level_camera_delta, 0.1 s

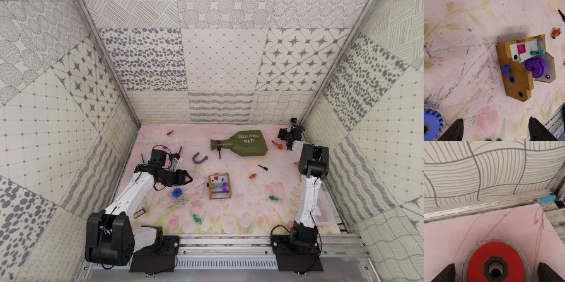R 507 854 782, 19 48 86, 98 0 -21, 76. L -125 756 375, 60 76 24, 80 -57 -18, 62. Camera 882, 0 77 63, 100 0 0

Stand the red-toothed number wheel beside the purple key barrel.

R499500501500499500499 L500500500500500500499
